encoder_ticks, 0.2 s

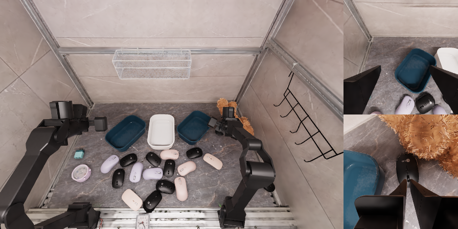R joints -6 106 70 -21 6 23, 450 -373 77, 53 -17 -83, -48 -87 -12, 6. L joints 0 71 73 -44 1 0, 356 305 283, 76 -1 -65, 0 -100 1, 86. Camera -48 -56 803, 65 -1 -76, -1 -100 0
1975,3251,2839,1811,2121,2309,6,2051,2852,2882,1553,2057,2049,86

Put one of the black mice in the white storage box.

1979,3253,2805,1883,2137,2345,7,2051,2852,2882,1553,2057,2049,86
